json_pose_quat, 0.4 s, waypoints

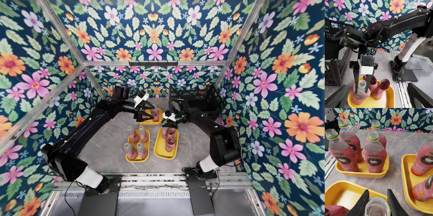R 293 -95 196, 0 91 -41, 100 0 0, 27. L 284 -29 354, -17 -95 -27, -96 10 26, 85. Camera -56 -50 803, 63 -7 -78, -11 -99 0
{"right": {"position": [0.293, -0.095, 0.196], "rotation": [0.384, -0.596, -0.592, -0.383], "gripper": 0.027}, "left": {"position": [0.284, -0.029, 0.354], "rotation": [0.512, 0.589, -0.537, 0.319], "gripper": 0.085}}

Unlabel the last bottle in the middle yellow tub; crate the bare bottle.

{"right": {"position": [0.294, -0.095, 0.308], "rotation": [0.394, -0.607, -0.563, -0.400], "gripper": 0.000}, "left": {"gripper": 0.086}}
